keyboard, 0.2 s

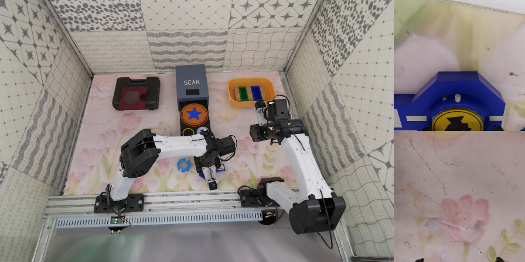R 254 764 427, -12 88 45, 97 0 24, 51. L 43 898 317, 0 100 0, -98 0 -20, 49. Camera 941, 0 87 49, 100 0 0

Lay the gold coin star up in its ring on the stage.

L> r1 x1
